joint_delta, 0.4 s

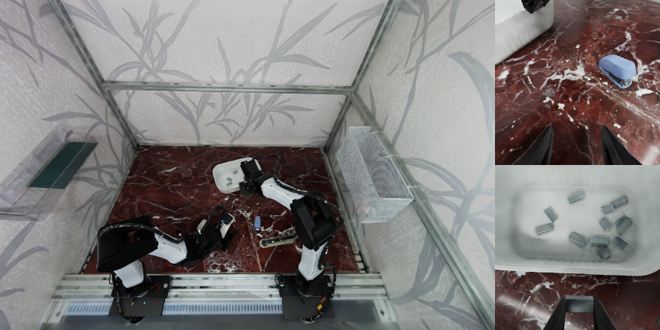R joints 30 105 70 -24 5 7, 394 -88 87, 49 19 -85, 37 -93 0, 25. L joints -65 100 25 42 -23 -13, 213 -15 41, 66 -55 -51, -64 -77 0, 48. Camera -130 -64 901, 63 -2 -78, -1 -100 3

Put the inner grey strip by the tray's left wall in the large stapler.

R533357311649560543496 L502502499502502502501
